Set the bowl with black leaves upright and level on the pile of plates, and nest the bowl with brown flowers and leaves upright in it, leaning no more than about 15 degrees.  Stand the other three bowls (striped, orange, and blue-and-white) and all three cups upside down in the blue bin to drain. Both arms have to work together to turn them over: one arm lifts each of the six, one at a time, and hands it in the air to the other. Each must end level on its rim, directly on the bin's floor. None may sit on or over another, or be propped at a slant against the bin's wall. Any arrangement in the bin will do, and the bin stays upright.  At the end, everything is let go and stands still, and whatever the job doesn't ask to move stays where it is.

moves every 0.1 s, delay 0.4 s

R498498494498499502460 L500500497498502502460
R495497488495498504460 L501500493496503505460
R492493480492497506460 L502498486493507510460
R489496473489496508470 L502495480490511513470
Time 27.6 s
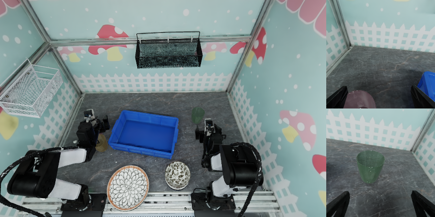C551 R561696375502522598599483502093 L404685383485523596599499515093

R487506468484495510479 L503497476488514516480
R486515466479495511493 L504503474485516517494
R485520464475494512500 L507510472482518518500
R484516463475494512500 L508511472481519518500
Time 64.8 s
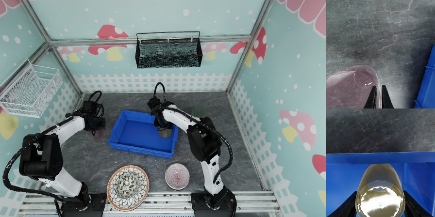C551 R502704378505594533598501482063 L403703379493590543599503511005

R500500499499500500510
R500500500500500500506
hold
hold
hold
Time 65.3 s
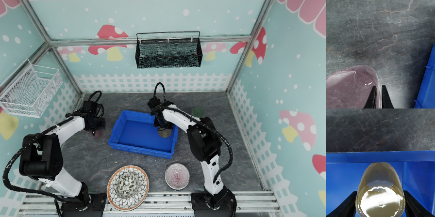C551 R502704377505595532598500482070 L403703379493590543599503511005

R500490501503500502500 L500491498503500500496
R500480501505500503500 L500480497506500500496
R499462500509500507500 L502461495510500496496
R499444500513500510500 L504444496514499493496
R497437498515501516500 L508432498517499486496
R496441497515501520500 L511433498515498480496
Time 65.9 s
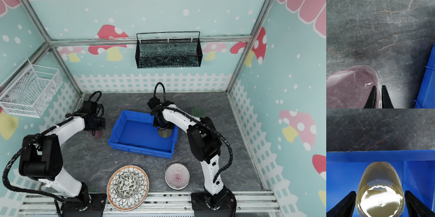C551 R502704377505595532598500482074 L403703379493590543599503511005

R494455496512502523500 L514440497512498476496
R491465496510502525500 L520441498511499473496
R487470497509502528500 L525440499512500472496
R485470497509502530500 L527438499512500471496
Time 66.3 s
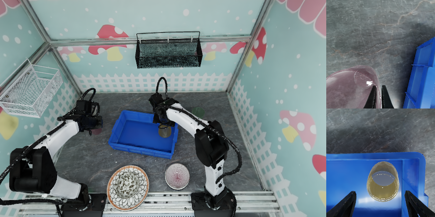C551 R501688377495590543598514483074 L405689376500583555599493512005

R483468498510502532500 L529439499512501470496
R481466498510501533500 L531440499511502469496
R480465498510500534519 L533443498510504469496
R479464499511499534519 L536443498510505468496
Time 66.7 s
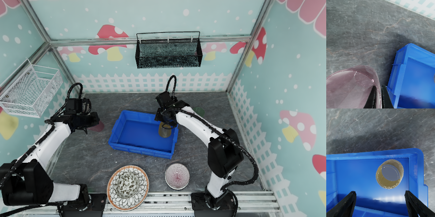C551 R500683375480586547593532481074 L409679375515578560595471513005

R480463499511498534511 L538444498511505468496
R479461498512497534500 L539445498512506468496
R479458498512495534500 L540451496511507469496
R480456497513494535500 L542458494509509469496
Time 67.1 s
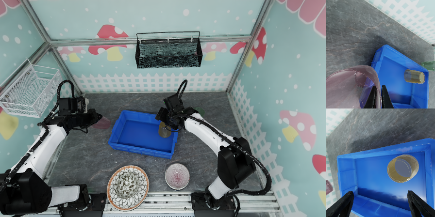C551 R498679372458575551578559479091 L418669372538568563581443513005

R480455496513493535500 L543461494508511469496
R481454495514493534500 L542460495508511469496
R481452494514492533500 L539459495509512470496
R482450493515491532500 L538459495510513470496
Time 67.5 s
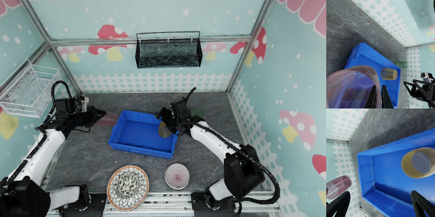C551 R494676371441561553562576481092 L425662372553553566565424509005

R484449492515490531500 L535458494510514471496
R485449490516489530500 L533458494509515472496
R484452490515489528500 L530459495509515474496
R484458491514490525500 L527463495508515477496
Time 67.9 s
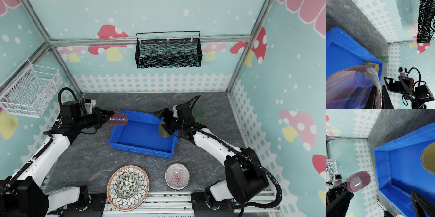C551 R490672369424538552536592485092 L438660370571535561538408507005

R486465492512491520500 L522466494507513481496
R487470491511492515500 L516466494508511486496
R488473492510494511500 L512468494509508490496
R488477491509494508500 L510472494508507493496
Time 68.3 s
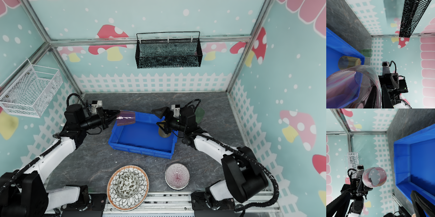C551 R486665368415518549516598492092 L445657370582517555517402504005

R487481491508494506500 L509478494507506494496
R487483492508495505500 L509481495505506495496
R487482494508495505500 L508484496505505496496
R490480494508496505500 L506484497505505497496
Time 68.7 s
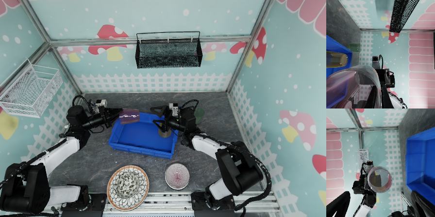C551 R483661368411505545504600495092 L449652369587504549503400502005

R493478495509497504500 L505485497506504498496
R495477495509497504500 L504487497505503499496
R495477495509497504500 L503487497506503499496
R495477495509498504500 L503487497505503499496
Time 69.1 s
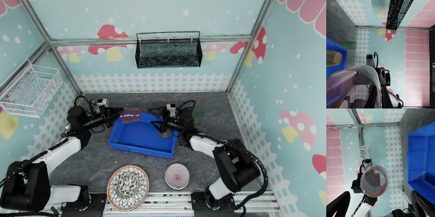C551 R481662367410505543503600495092 L451651369588501547500400502005

R495478495509498504500 L503488498505502499496
R496480496508498504500 L502491499504501500496
R498483497507499503500 L501492500
R500488498505499502500 L500494501
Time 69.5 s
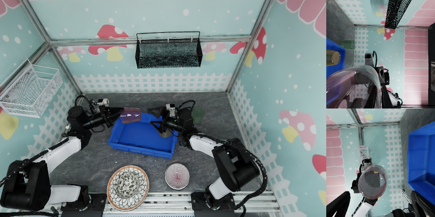C551 R480662367410505542503600495092 L451650368589499546499400501005

R500493498 L500494502
R500496499 L500495502
R501497499 L500497501
R501498499
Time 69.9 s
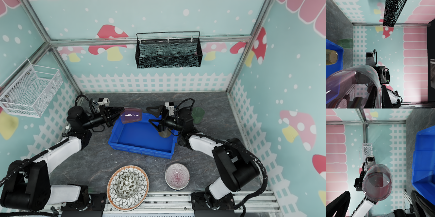C551 R479658366409500541500600500092 L452649368590498544498400499005

hold
hold
R500502501
R500502501
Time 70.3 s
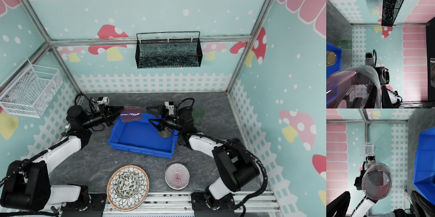C551 R479656366409498540499600502092 L452647368590497544498400497005

R500502501
R500502501
R500502501
R500502501
R498501501
R496499501499499498500
R493498502499498497500
R491498501499498497500
R488502500498497497500
R485506499497496496500
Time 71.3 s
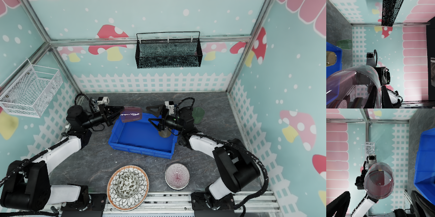C551 R479655366409498540499600504092 L452647368590497544499400497005

R483509500496496497500
R482513501496496497500
R483517502495496497500
R487517502495497497500
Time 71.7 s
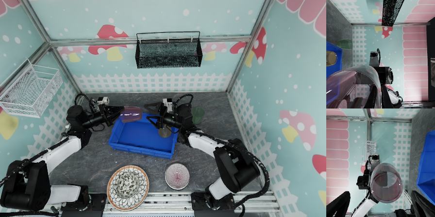C551 R476652366408498538500600506092 L452648368590497544499400497005

R489513502496497497500
R489512502497498498500
R488512502497498498500
R488513501497497498500
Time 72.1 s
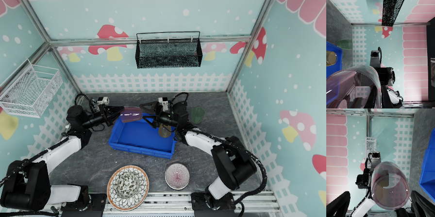C551 R471651366406499534501600505092 L452648368590497544499400497005

R490512502497498498500
R493511502497499498487
R495512502497499498487
R496510501498499498493
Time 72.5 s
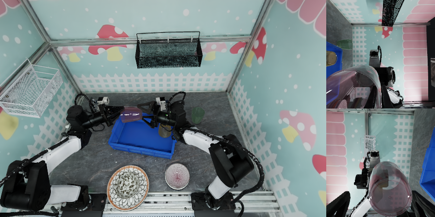C551 R468652365405499532501600505092 L452648368590497544499400497005

R496506501
R496506501
R496506501
R496506500498499500487
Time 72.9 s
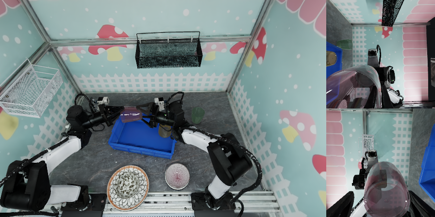C551 R467653366405501532502600504080 L452647368590497544499400497005

R498506500498500500487
R499504500499500500493
hold
hold
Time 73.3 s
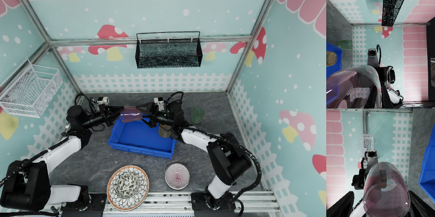C551 R467654366405501531503600503075 L452647368590497544499400497005

hold
R501500500500500500490
R501500500500500500490
R501499500500500501493
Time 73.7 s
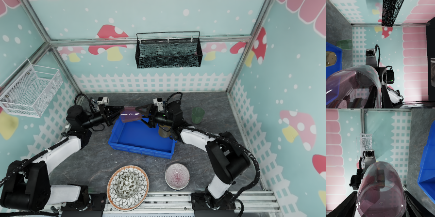C551 R466655366405502530503600503068 L452647368590497544499400497005

R501499500500500501494
R501499500500500501494
R501499500500500501504
hold
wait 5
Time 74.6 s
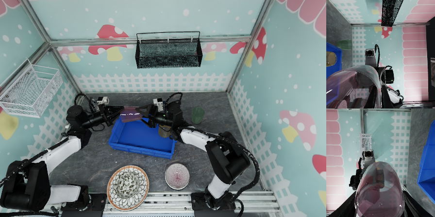C551 R466655366405502530503600502063 L452647368590497544499400496005

hold
hold
hold
hold
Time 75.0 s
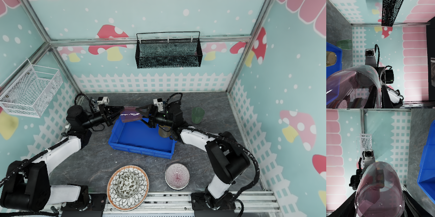C551 R466655366405502530503600502063 L452647368590497544499400497005

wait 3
L500500500499500500520
L500500500499500500520
L500500500500500500515
R501503501
R501505501
R500505501
R501506499499503494500 L496500499
R502507498499504491500 L493500497501498500500
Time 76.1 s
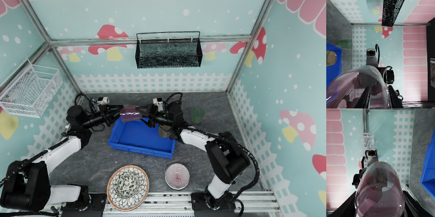C551 R466653365404500530500600502063 L452647368590497544498400498023

R504507495498506486500 L484500492502495500500
R505502492498508483500 L476501487503492500500
R505502491498509480500 L472504486503492500500
R506507493498510477500 L475506489502494501500
R507512494498510474500 L483513494501500502500
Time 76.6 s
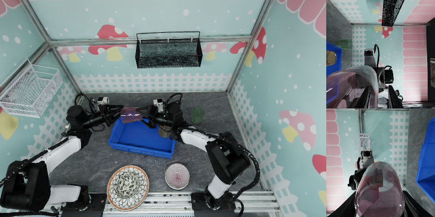C551 R467657365405507531507600500063 L451647367589497545498400498024

R509515493498509472500 L489518497499504504500
R511513492498509471500 L497523499499509505500
R513512490499508471500 L501528502497513506500
R514511489500508470500 L504527504497514506500
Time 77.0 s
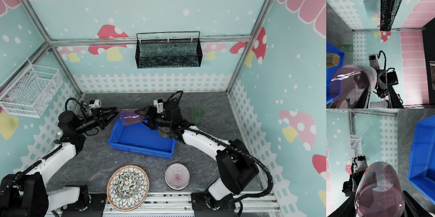C551 R467656362409521536522597499063 L444647364586496551499400495024

R515511489500507470500 L504520504498514505500
R516511489501506470500 L503513501500512504538
R516514491501505469500 L501511500500509503538
R516520492500505468500 L500509499500506502520
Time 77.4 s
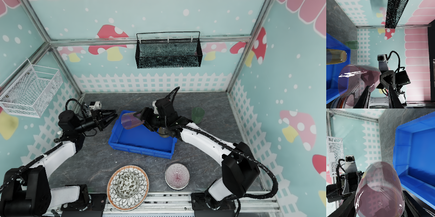C551 R467660360420544541546589495063 L442653365589501545502400498024

R516524492500504466500 L499506499500504501500
R517525491500504466500 L498504499
R518522491500503466500 L498503500
R518523493500503468500 L498503501
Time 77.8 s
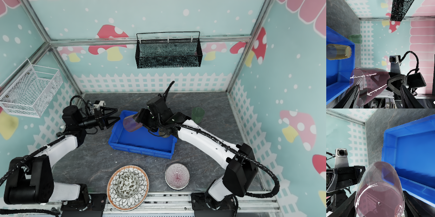C551 R469659357434560546566575496063 L444657366593504536505400498061

R518523494499503470500 L498503501
R519523495499503474500 L498503501
R517520496499503479500 L499502500
R515516497499503484500
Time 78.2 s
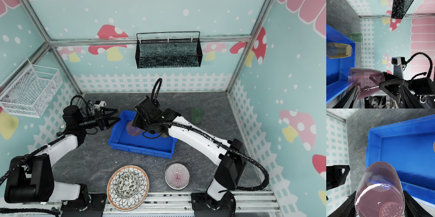C551 R470664355453575547583555496063 L444657366594505534506400498062

R512513499499502487500
R509512499499502489500
R508512499499502490500
R507510498499501491500
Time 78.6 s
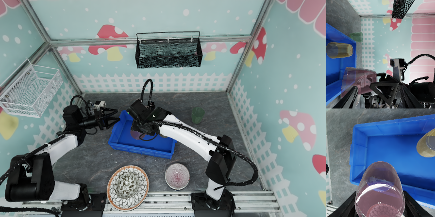C551 R472670354469583547592538494063 L443658366594505533506400498062

R507507498499501492500
R507503498500501493500
R508503498500501494500
R508503498500501494500
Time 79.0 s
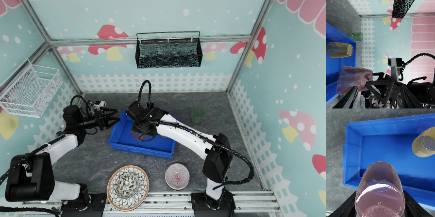C551 R473673354474585546594532493063 L443658366594505533506400498062

R508504498500501494500
R507503498500501495500
R504502499500501496500
R503502499
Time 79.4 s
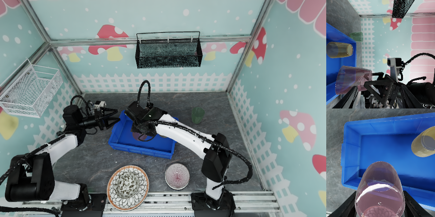C551 R473673354475585546595531493063 L443658366594505533506400498062

R501501500
hold
hold
hold
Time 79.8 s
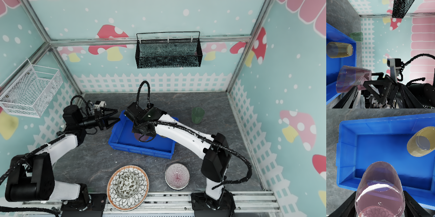C551 R474674354479586546596527493063 L443658366594505533506400498062

hold
R498509500499500498500
R497518501499501496500
R496530501497500493500
R495539501495500492500
R494543501494500492500
R494543499494500492500
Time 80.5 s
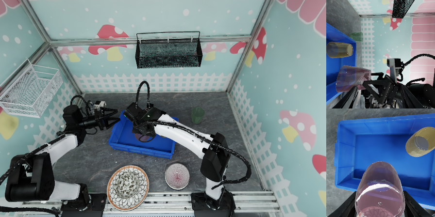C551 R474676354482587546597524492063 L443658366594505533506400498062

R496529499496500495500
R496525498497500495500
R497521498498500496500
R497522498497500496500
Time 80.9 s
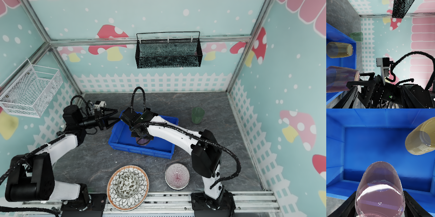C551 R473686354489591541598516492063 L443658366594505533506400498062

R497520498497500496500
R498517499498500497500
R498512500
R498509500499500499500
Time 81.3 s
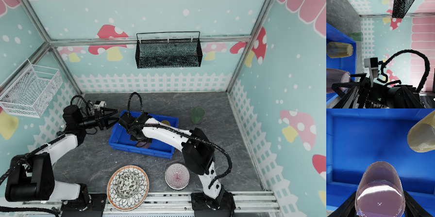C551 R472695353494593537599509493063 L443658366594505533506400498062

R498510500499501498500
R499512499498501498500
R499512499498500498500
R500508499
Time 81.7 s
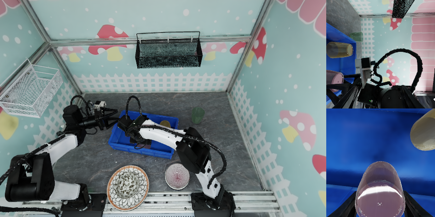C551 R471700353497593535600506493063 L443658366594505533506400498062

R500505499
R500504499
R501503499
R501504498
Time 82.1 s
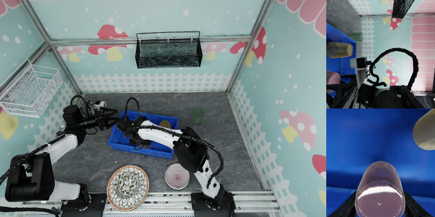C551 R470703353499594534600504494063 L443658366594505533506400498062

R502504498
R502504498
R502504498
R502504498
R502503498
R502503498
R502503498
R501503498
R501502499
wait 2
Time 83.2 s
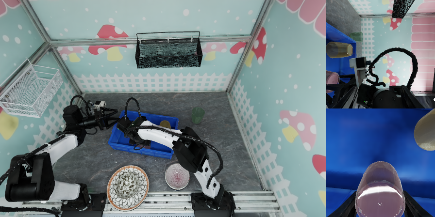C551 R470703353499594534600504494063 L443658366594505533506400498062

R500501499499501499514
R500501499499500499510
R500501499499500499506
R499497500
R499495500
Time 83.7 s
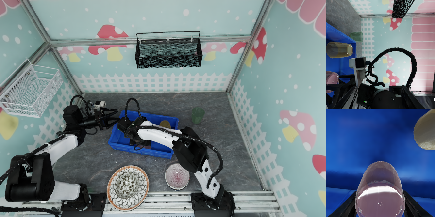C551 R470704353499594534600504493065 L443658366594505533506400498062

R498495500
R498486500502500503500
R499477500503500506500
R500460499506499509500
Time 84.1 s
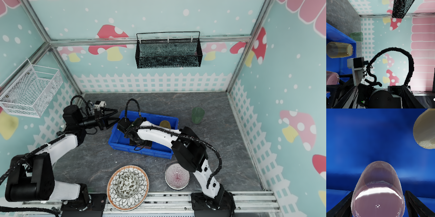C551 R471705352501594533600502493073 L443658366594505533506400498062

R501443497509498513500
R507440489510494513500
R512449481509489511500
R516466473508484507500
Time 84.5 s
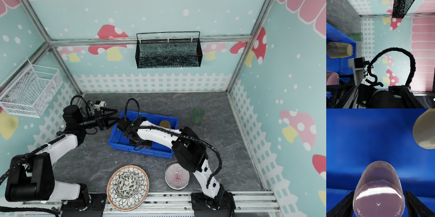C551 R471704352500594533600503493073 L443658366594505533506400498062

R517478469507480504500
R517485466507477503500
R516486465508476503500
R510487475507481503500
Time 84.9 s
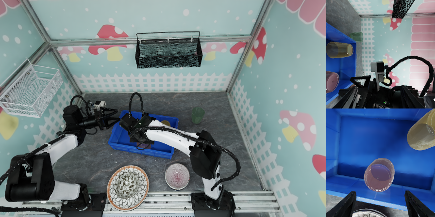C551 R473688348488591540599514498073 L443658366594505533506400498062

R510489475507480503460
R512492474507479502460
R513496475506481502469
R513493472506480502489
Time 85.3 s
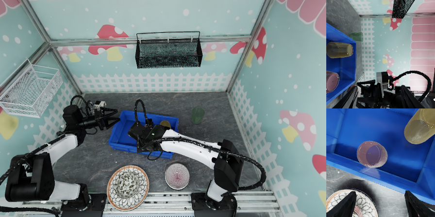C551 R481685336480589540597513519073 L443658366594505533506400498062

R513493471506479503495
R511495473505481502500
R513495472506481502500
R515497469506479501500
